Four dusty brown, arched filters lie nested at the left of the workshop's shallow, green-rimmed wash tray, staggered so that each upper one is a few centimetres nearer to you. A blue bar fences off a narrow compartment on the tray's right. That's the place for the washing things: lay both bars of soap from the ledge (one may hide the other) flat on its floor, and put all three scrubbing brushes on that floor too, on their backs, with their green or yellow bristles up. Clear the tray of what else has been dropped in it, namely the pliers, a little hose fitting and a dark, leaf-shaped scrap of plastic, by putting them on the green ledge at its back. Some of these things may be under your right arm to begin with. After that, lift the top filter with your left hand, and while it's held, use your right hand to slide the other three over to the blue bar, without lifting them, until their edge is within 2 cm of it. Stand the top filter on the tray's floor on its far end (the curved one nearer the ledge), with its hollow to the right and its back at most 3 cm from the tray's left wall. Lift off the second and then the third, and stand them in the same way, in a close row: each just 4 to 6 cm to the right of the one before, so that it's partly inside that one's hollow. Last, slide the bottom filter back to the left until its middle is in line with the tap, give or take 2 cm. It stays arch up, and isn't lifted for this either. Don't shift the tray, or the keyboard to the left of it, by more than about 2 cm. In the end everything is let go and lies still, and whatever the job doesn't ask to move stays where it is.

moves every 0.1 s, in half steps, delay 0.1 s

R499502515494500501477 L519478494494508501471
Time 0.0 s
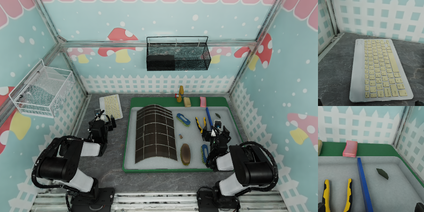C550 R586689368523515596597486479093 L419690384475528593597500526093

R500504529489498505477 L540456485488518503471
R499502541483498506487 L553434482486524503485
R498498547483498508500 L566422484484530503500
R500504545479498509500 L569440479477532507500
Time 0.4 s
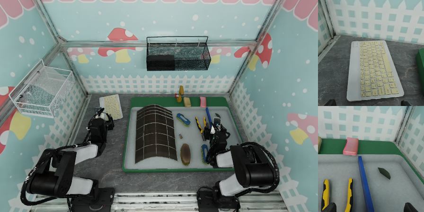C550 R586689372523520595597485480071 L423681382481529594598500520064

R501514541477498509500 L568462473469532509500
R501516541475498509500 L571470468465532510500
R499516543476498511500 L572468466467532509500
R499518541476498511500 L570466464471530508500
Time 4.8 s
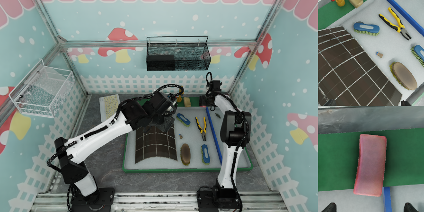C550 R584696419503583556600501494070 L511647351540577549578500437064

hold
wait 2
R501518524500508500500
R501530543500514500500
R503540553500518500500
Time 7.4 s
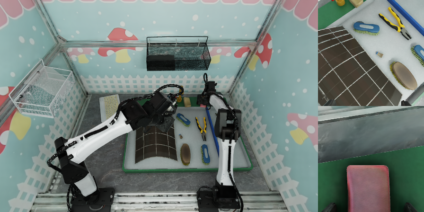C550 R586708432508582557599502484070 L511647351540577549578500437064

R501510496
R501506496
R502502498
R500502498
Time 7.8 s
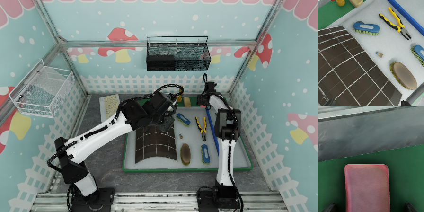C550 R586709432508582557599501484070 L511647351540577549578500437064

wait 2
R500502498498500500493
R500502498498500500493
R502502498498500500486
R502502498498500500486
R502502498498500500486
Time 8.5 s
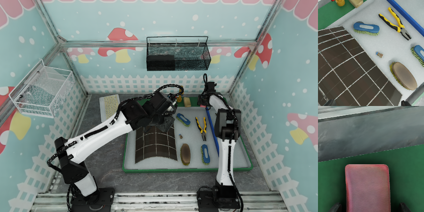C550 R586709432508582557599502484056 L511647351540577549578500437064

R502502498498500500486
R502502498498500500486
R502502498498500500486
R500500498498500500493
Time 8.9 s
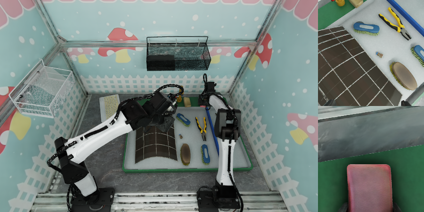C550 R585709432508582557599502484043 L511647351540577549578500437064

R500502498498500500493
R504468489498498500493
R508436482
R522440458500496500490
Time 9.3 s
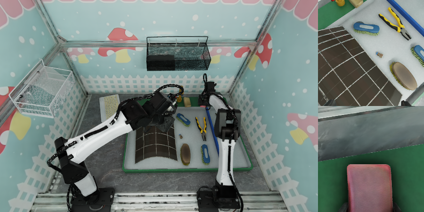C550 R585709431508583556599502484043 L511647351540577549578500437064

R537444437502494500490
R546446429506492499490
R553450431510490498490
R549452442514488499490
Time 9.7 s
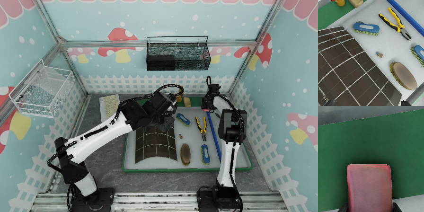C550 R590708420507586550599501485043 L511647351540577549578500437064

R542452448516488499490
R544454447518486498490
R543454446518486498490
R541448452522486499490
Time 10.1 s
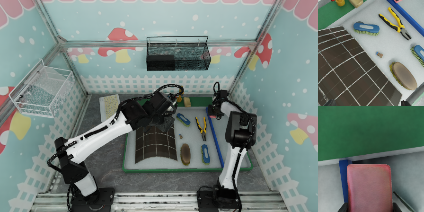C550 R599710405505587548599501487043 L511647351540577549578500437064

R539446453522484499490
R539446455522484499490
R537450455522484497490
R539452455522484497490
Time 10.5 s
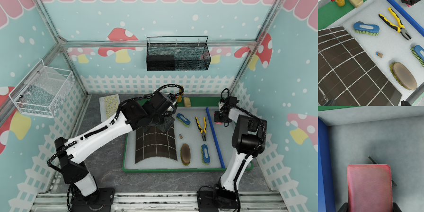C550 R607711393503588548599502490043 L511647351540577549578500437064

R539452453524482497490
R538450457524482497490
R538454457523482495490
R533458462523482495490
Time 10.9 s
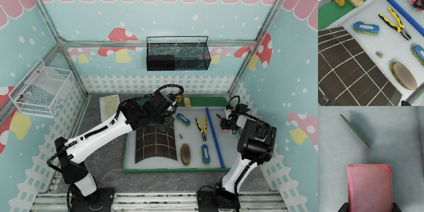C550 R614711381501588548600503493043 L511647351540577549578500437064

R528462467523482495490
R517460486521484495490
R507470505523486495490
R499478516523488495490
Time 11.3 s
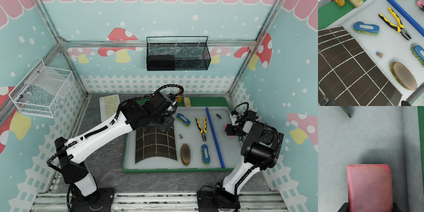C550 R618713374499587549600503496043 L511647351540577549578500437064

R498486517521490495490
R500488518520492496490
R504488520520492496490
R503494516516492497490
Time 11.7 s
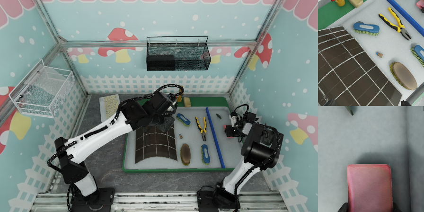C550 R618715374499586551600502498043 L511647351540577549578500437064

R503498512514494499490
R500500510514494499490
R500500510514494499490
R500500510512494499490
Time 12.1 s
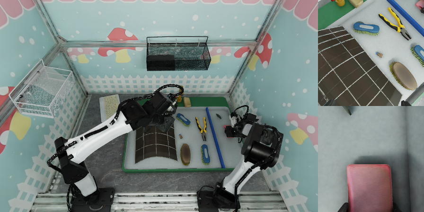C550 R618716375499585553600502499043 L511647351540577549578500437064

R498500509510494498490
R498498509510496498490
R497498507508496498490
R497498505508496498490
